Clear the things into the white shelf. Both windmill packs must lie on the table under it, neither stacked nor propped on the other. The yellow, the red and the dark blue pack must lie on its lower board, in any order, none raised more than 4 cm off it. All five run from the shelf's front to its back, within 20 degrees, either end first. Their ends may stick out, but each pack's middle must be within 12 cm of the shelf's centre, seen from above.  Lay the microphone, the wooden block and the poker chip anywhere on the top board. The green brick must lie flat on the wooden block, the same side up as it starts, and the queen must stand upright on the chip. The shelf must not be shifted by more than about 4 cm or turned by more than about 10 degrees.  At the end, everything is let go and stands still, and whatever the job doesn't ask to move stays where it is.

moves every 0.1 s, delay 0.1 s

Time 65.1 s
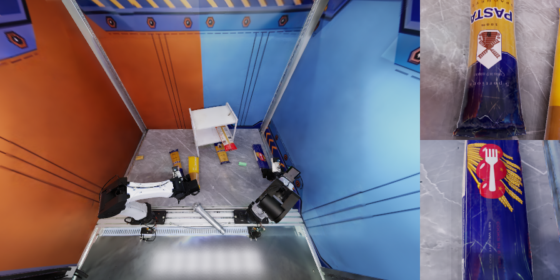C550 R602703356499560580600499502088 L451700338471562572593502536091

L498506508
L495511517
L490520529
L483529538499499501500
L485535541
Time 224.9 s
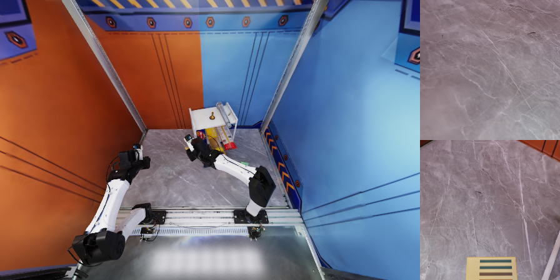C550 R466661370442549565574499567028 L400673357490567574599500513044

R556434508498506497490
R552440513498505497490
R550447517497505497490
R538463523496504496490
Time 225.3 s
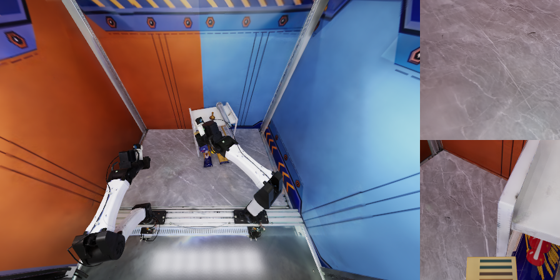C550 R483635379449545573582499558028 L400673357490567574599500513044

R525481530495503495490
R508505537493501494490
R499516541493501494490
R492523540494501496490
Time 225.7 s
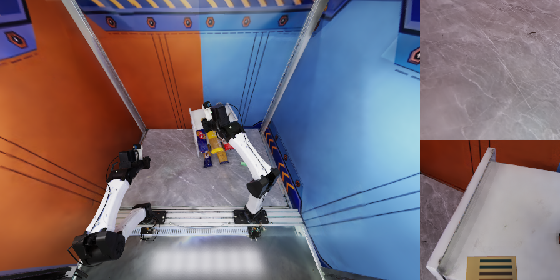C550 R491624393455544578586499551028 L400673357490567574599500513044

R489524536496501497490
R491524524497500498490
R494520517
R498513509
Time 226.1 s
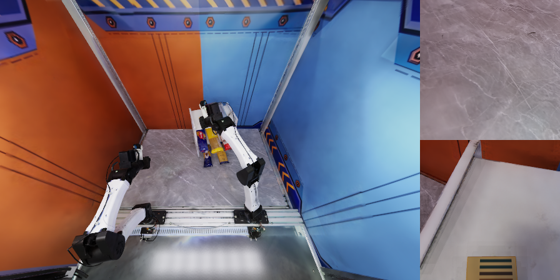C550 R486633405458549576587498549029 L400673357490567574599500513044

R499508507
R499507505
R500504502
hold
